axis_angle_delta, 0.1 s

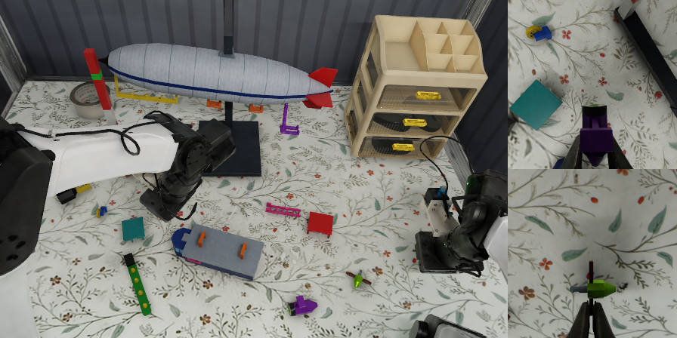R 183 -369 46, 26 -2 -96, -4 -100 1, 3. L 303 129 64, 29 31 -91, 83 -56 8, 21. Camera -122 2 696, 63 -6 -78, -4 -100 5

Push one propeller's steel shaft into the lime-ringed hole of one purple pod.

right position: 0.0 0.3 0.1; rotation: 0.87 -0.48 0.12 0.6; gripper: 0.0
left position: -1.3 -1.3 3.4; rotation: -0.97 0.02 -0.22 15.3; gripper: 1.1
